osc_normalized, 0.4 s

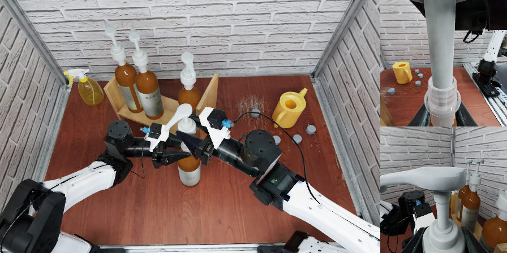R 267 -3 367, 54 84 4, 84 -54 -2, 44. L 266 4 250, -6 -100 -1, -100 6 0, 29. Camera -49 -22 892, 52 2 -86, -2 -100 -3

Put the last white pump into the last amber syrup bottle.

[-0.003, 0.004, -0.188, -0.013, 0.005, 0.003, 1.00, -0.002, 0.001, 0.000, 0.000, 0.001, -0.006, 1.00]
